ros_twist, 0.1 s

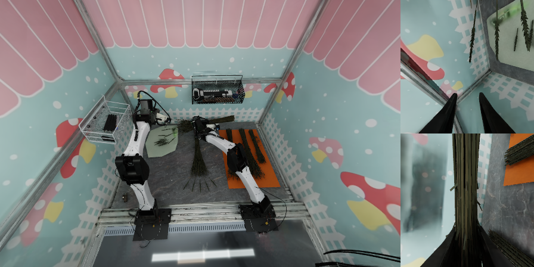R 580 -46 176, 85 -41 -32, -40 -11 -91, 36. L 548 322 302, 82 10 -56, -56 32 -76, 39. Camera -126 55 884, 65 -4 -76, -5 -100 2

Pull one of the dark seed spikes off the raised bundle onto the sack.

right_twist: {linear: {x: -0.004, y: 0.006, z: -0.001}, angular: {x: 0.02, y: -0.02, z: 0.00}}
right_gripper: {position: 0.000}
left_twist: {linear: {x: -0.001, y: 0.002, z: -0.004}, angular: {x: -0.01, y: -0.02, z: -0.03}}
left_gripper: {position: 0.039}
